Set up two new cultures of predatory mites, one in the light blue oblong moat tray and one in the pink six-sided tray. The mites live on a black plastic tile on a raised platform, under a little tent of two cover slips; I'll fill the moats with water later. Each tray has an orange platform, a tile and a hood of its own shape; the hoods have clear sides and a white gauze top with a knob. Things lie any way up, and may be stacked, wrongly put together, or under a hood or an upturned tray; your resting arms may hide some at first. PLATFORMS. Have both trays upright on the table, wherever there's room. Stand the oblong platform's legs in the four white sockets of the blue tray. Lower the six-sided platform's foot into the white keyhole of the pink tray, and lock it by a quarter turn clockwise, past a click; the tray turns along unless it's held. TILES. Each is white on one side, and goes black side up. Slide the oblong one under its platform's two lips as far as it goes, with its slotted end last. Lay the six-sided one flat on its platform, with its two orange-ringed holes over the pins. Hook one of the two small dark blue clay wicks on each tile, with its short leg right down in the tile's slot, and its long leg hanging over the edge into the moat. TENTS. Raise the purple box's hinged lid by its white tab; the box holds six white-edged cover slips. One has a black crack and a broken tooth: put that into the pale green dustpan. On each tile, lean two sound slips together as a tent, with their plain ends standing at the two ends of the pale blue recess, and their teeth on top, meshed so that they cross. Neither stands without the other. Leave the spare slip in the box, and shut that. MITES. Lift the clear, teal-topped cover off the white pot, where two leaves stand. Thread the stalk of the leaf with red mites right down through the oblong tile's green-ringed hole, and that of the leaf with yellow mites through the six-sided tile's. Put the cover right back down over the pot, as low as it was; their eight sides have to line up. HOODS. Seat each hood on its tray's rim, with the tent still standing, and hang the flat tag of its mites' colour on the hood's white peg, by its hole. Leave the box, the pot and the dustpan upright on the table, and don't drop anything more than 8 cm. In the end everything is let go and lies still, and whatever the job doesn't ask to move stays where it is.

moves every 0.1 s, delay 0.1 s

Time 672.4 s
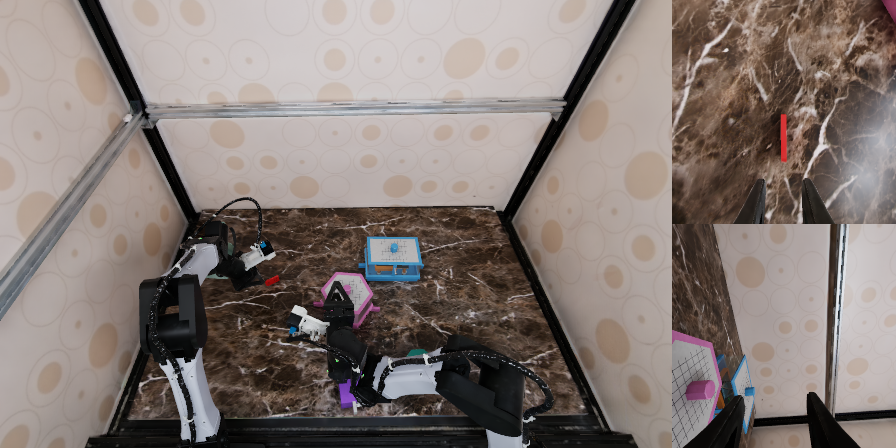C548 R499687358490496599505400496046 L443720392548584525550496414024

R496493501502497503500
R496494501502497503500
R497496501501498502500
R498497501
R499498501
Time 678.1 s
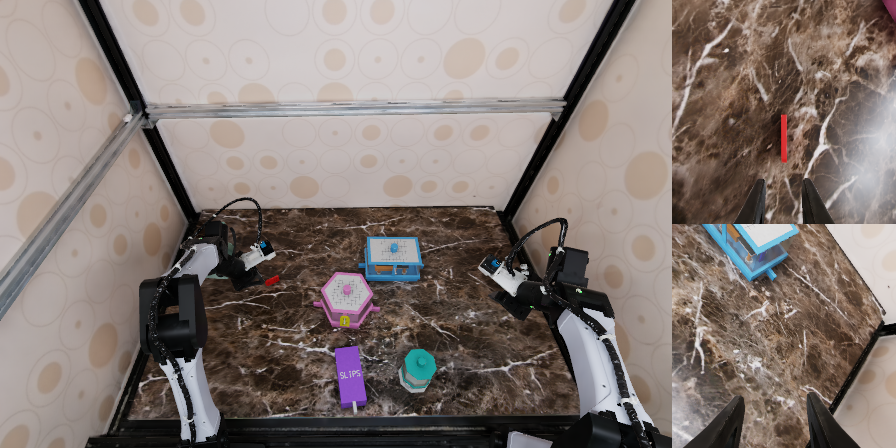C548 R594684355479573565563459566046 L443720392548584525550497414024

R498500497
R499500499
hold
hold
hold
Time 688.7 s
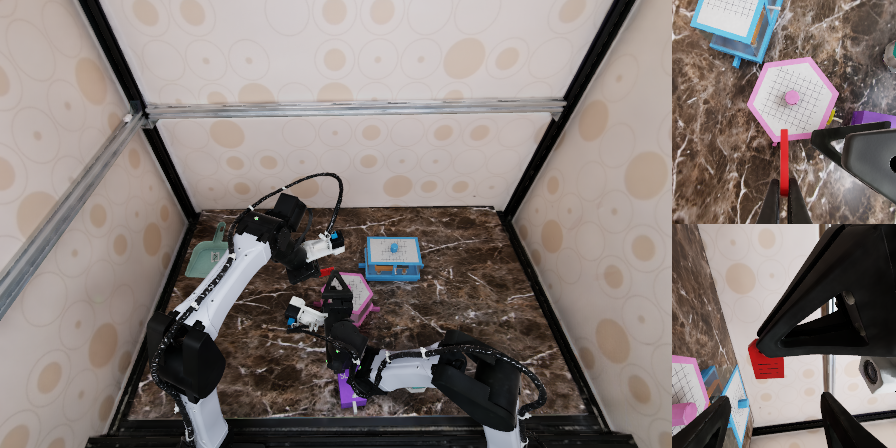C548 R497684363488492599509401493066 L488681370545588516531501405004

R498505511
R498505510499499499500
R498505510
R498504511
R499502512
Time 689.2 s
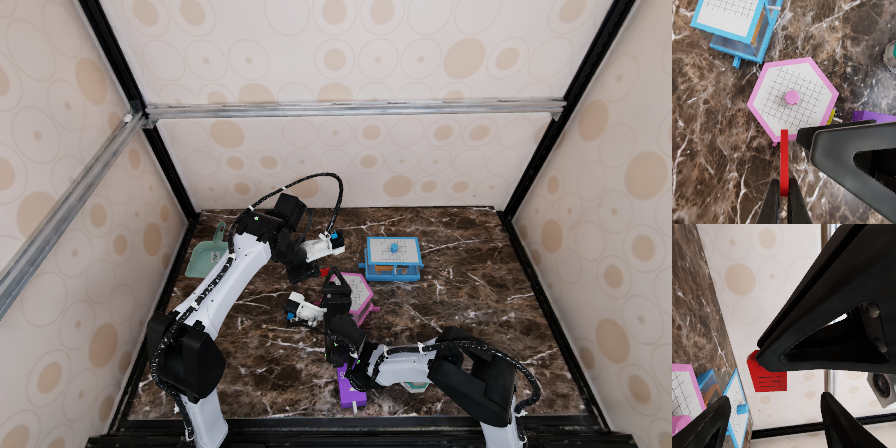C548 R497685366488492599509401493066 L488681370545588516531501405004

R499502512
R499503511
R499505508
R500505506
R499505504
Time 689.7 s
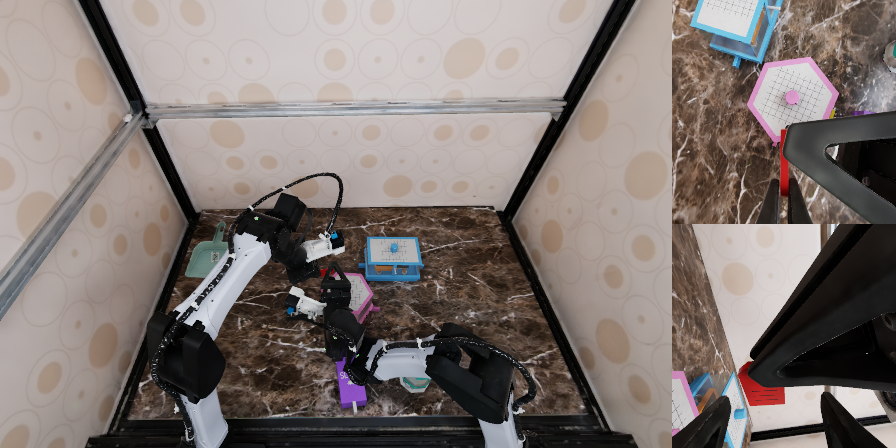C548 R496684368489492599509401493066 L488681370545588516531501405004

R500504504
R500504504
R500504504
R500503504
R500502503
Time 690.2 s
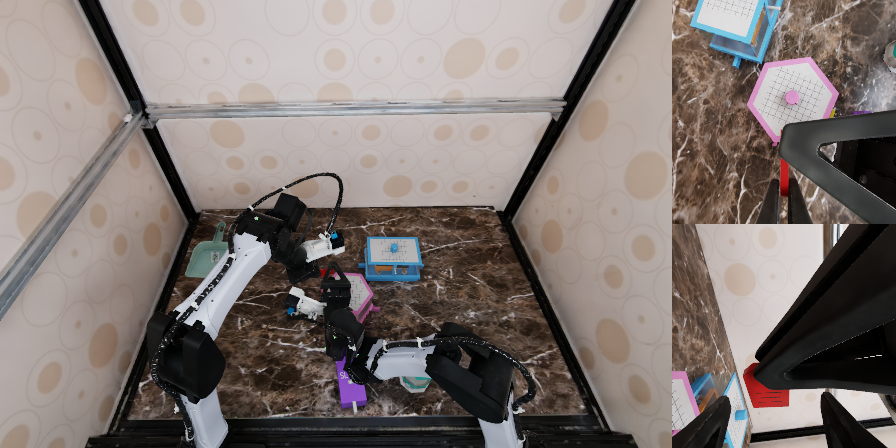C548 R496685369488493599508401494066 L488681370545588516531501405004

hold
hold
hold
hold
hold
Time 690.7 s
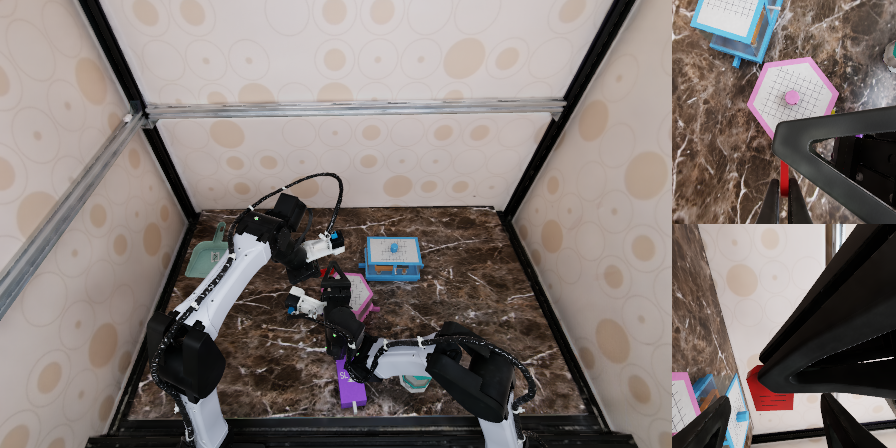C548 R496685369487493599508400494066 L488681370545588516531501405004

R500500500500500501494
R501500500500500501494
R501500500500500500488
R501500500500500500488
R501500500500500500488
R500500499500500500488
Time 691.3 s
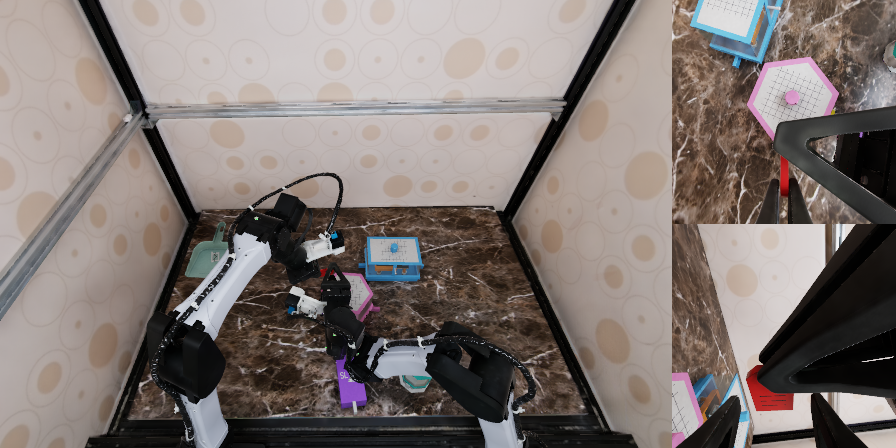C548 R496685369487493599508401494050 L488681370545588516531501405004

R500500499500500500488
R500500499500500500488
R500500499500500500488
R500500500500500500488
R500500499500500500488
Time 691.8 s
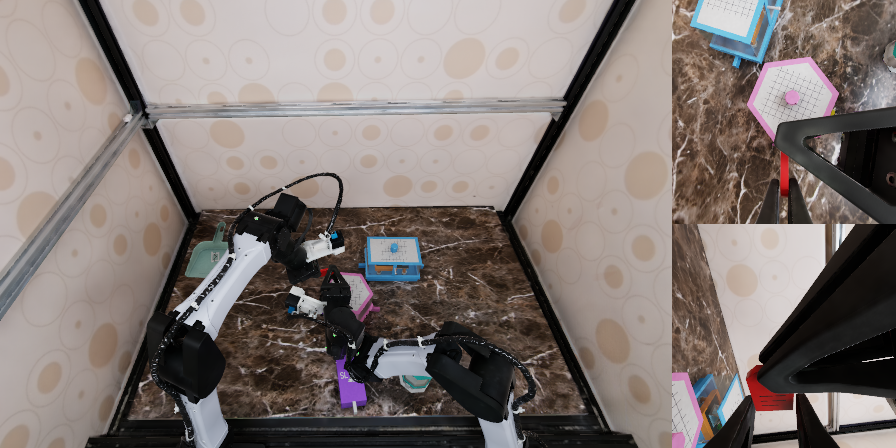C548 R496685369487493599508400494028 L488681370545588516531501405004

R500499499500500500488
R500499499500500500488
R501499500500500500494
R501499500500500500494
R501499500500500500494
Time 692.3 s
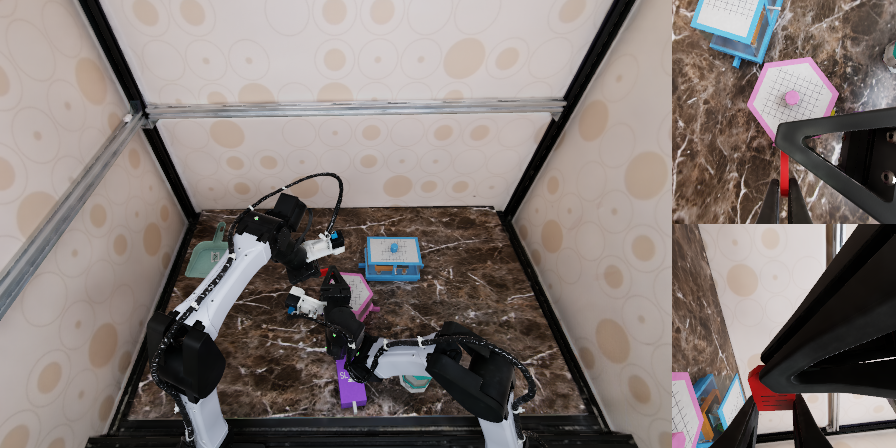C548 R496685369487494599508400495025 L488681370545588516531501405004

R500499500500500500504
hold
hold
L500500500500500500524
L500500500500500500524
L500500500500500500515
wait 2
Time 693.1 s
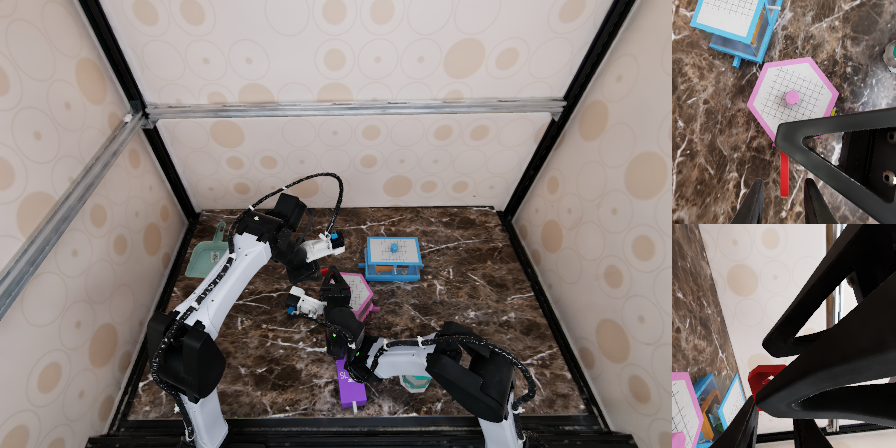C548 R496686369487494599508400495025 L488681370545588516531501405027

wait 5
L498497500
L496494499
L494491498
L493489497
L488481494
L483473492
L473471495500496499500
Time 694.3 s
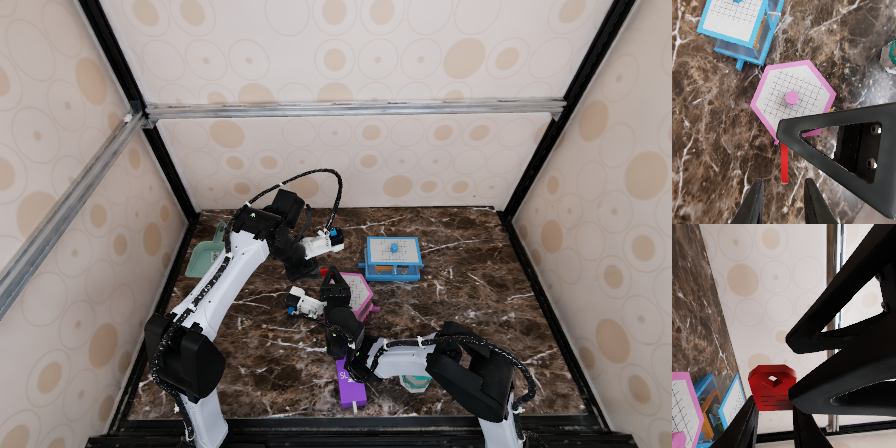C548 R496686369487494599508400495025 L487677370545587517531503405027

L466475496499493499500
R511502502499500504500 L458485496499490498500
R522506505497500508500 L455488495502488497500
R532509507496500511500 L454488495504487496500
R536507509495500515500 L455492493506487496500
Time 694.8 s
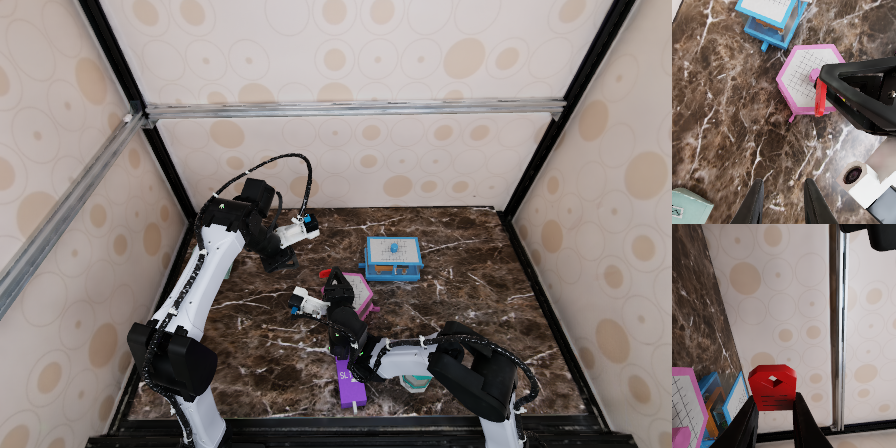C548 R500687370488495599511401497025 L472671372543587523543503410027

R533506508495500517500 L457495496508486496500
R530507507494499518500 L458501496508486496500
R520506504496498513500 L473499499507491496500
R519507503495499513500 L474501499508491496500
R519508503495499514500 L472504497508490496500
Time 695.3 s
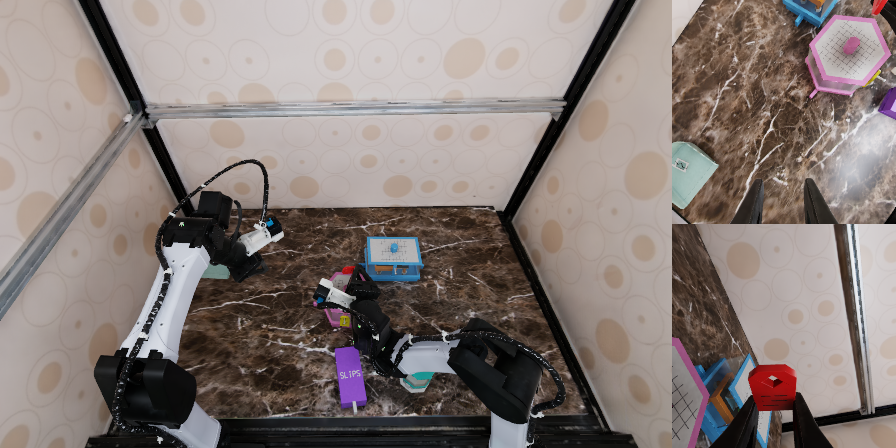C548 R512690373490499600529404502025 L453672371539585536559506420027

R523510504494500516500 L465510493508487496500
R519507503495500512500 L472502496508489497500
R517507503495500513500 L474502496509490498500
R517508502495500514500 L472505495510489498500
R520510503494501515500 L466513490509487498500
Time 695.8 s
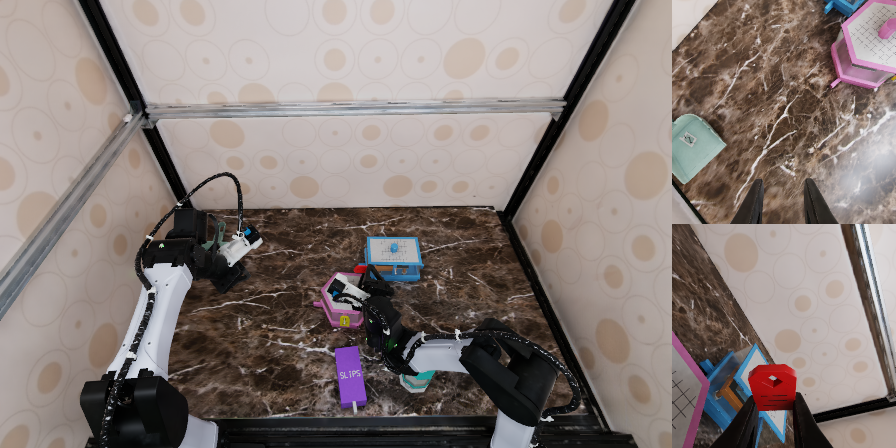C548 R518692375491503600543410507025 L442678368535583544570509429027

R517508503495501512500 L473507493508489498500
R516508502494501513500 L476505494509490498500
R517510502494501515500 L474507493510489498500
R519511502493502515500 L472511488509488498500
R522514504492503518500 L480504493508491499500
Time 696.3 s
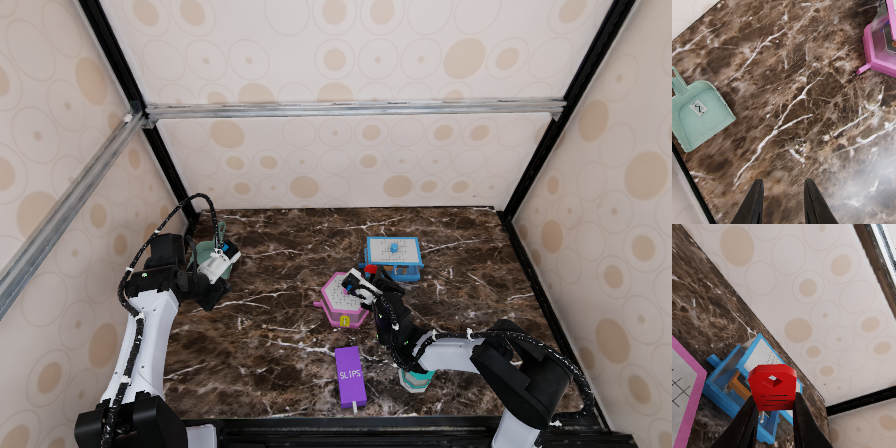C548 R526694376493509599559420511025 L427686362526580554582511443027

R522515503491504520500 L492496500507496499500
R523517503490505523500 L499493504506499499500
R522519503489506524500 L501495502505500499500
R520521502489506524500 L502496501504500499500
R518522501489507524500 L502497500503500499500
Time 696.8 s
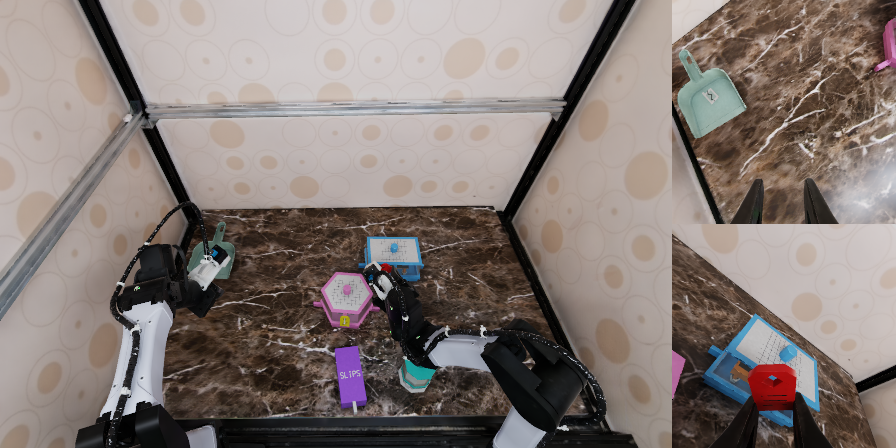C548 R533698378497517599577438513025 L425685362524578558583514446027

R516524500489508524500 L502497500
R515524500489508525500 L501498500
R513525500489509524500
R512528500489510524500
R508531498489510522500
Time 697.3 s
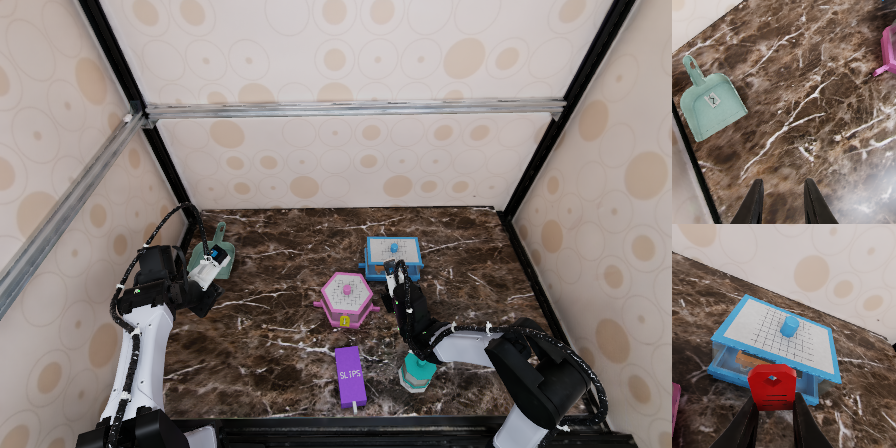C548 R538703380500529596594468509025 L426685362525576560583514447027

R505532498489510520500
R503531499490509516500
R501528499492507512500
R500521501495506510500
R499517501496505508500
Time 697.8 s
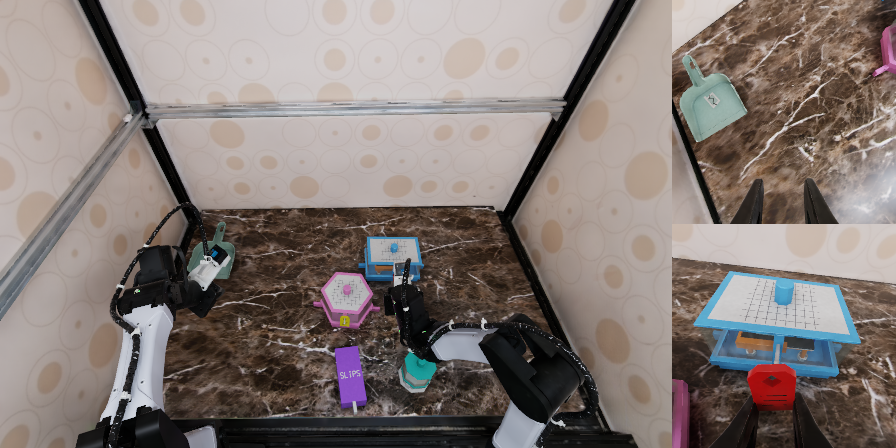C548 R539710379502537593599487502025 L426685362525576560583514447027

R498516501496505506500
R497515501497504505500
R497516501497504505500
R499516500497504503500
R499511500498503502500
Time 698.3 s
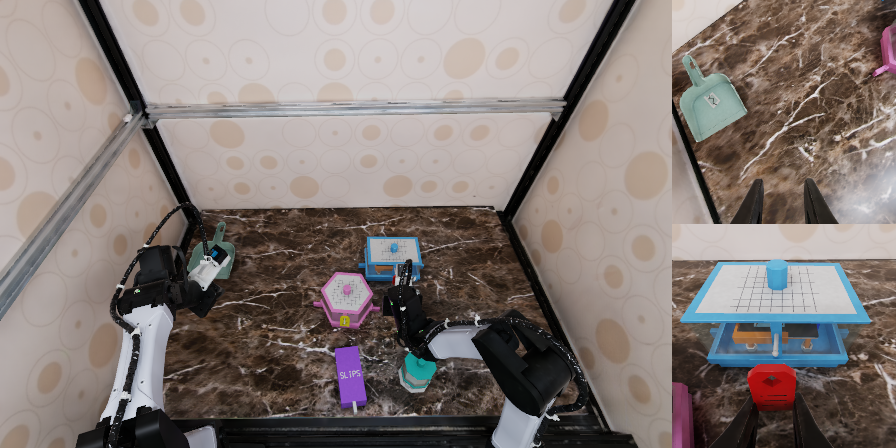C548 R539713380504541591600497497025 L426685362525576560583514447027

R499508500
R499506500
R499506500
R500506500
R500506500
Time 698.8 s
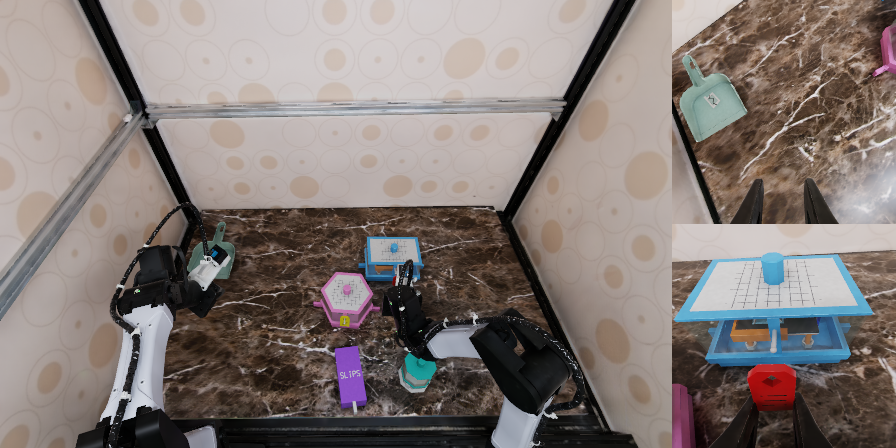C548 R538714380504541591600500496025 L426685362525576560583514447027

R500506500
R500504500
hold
hold
hold
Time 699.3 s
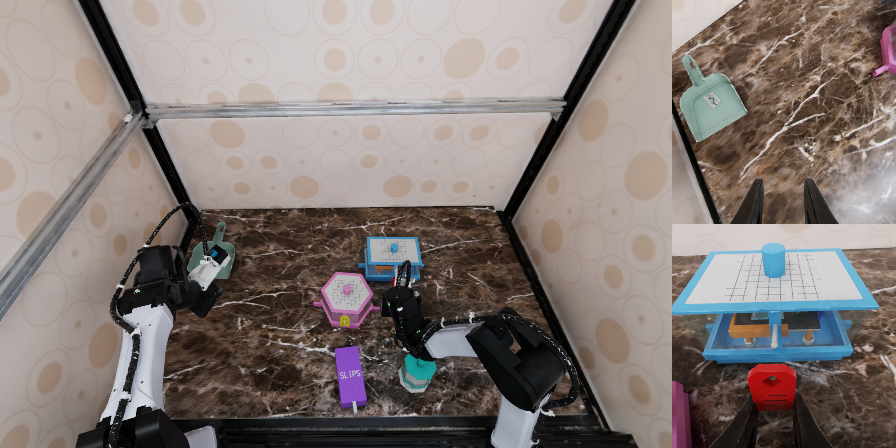C548 R538716380505542591600498495025 L426685362525576560583514447027

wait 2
R501501503
R501502506
R502503509
R502502507
R501501508
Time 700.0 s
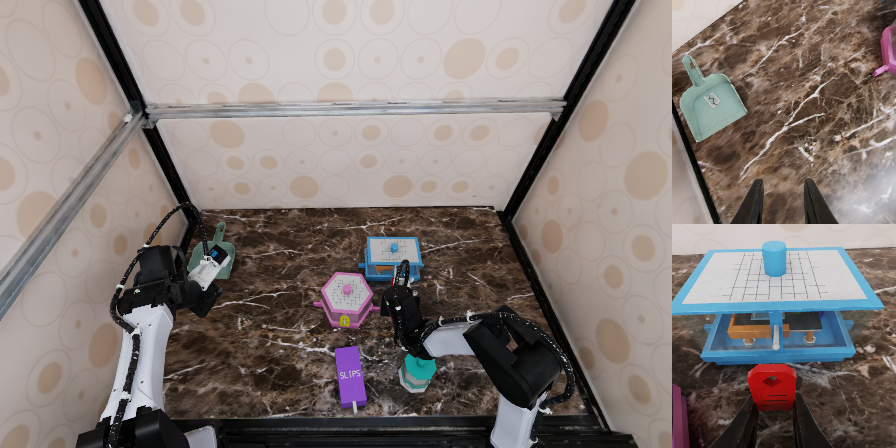C548 R538717381506543590600498495025 L426685362525576560583514447027

R501500509
R501500512
R501500509
R500499506
R500498504
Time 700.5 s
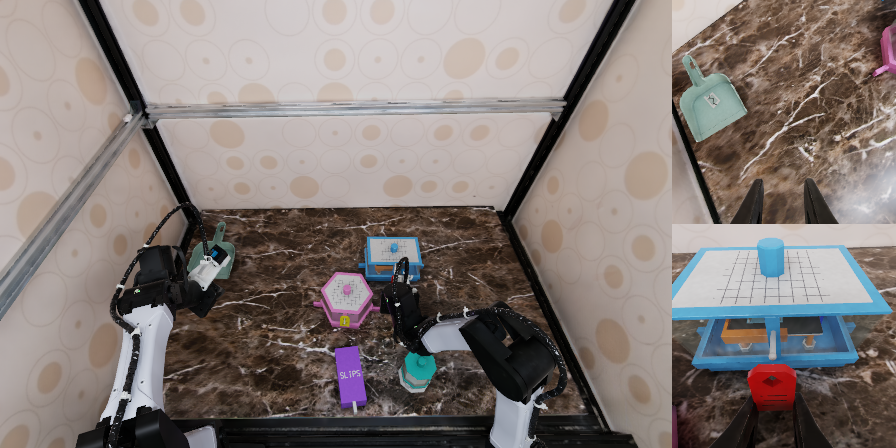C548 R538718383507543590600497494025 L426685362525576560583514447027

R500497503
R500497503
R500497504
R500497503
R500498502
R499499501
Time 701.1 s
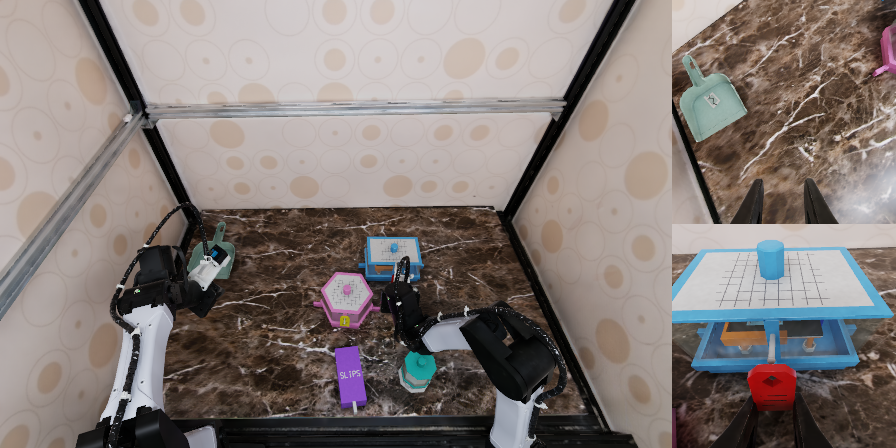C548 R539717384505543590600498495025 L426685362525576560583514447027

hold
hold
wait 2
R501501501
R501502502500500499500
R501502503
